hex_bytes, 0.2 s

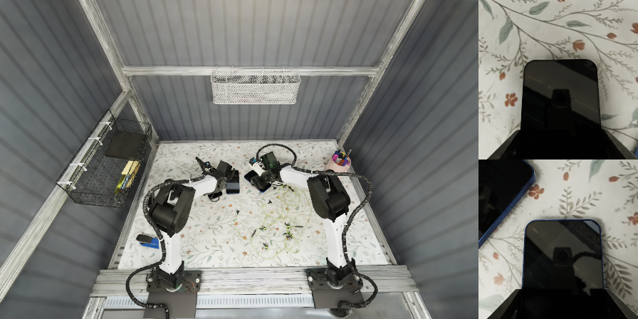R 92 872 570, -38 85 37, 74 4 67, 71. L -148 859 530, -30 82 49, 89 6 45, 71. Camera 894, 0 77 63, 100 1 0

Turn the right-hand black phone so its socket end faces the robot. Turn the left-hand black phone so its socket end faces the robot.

7E07BF7F270580196266584A82985C6FB7F7964663
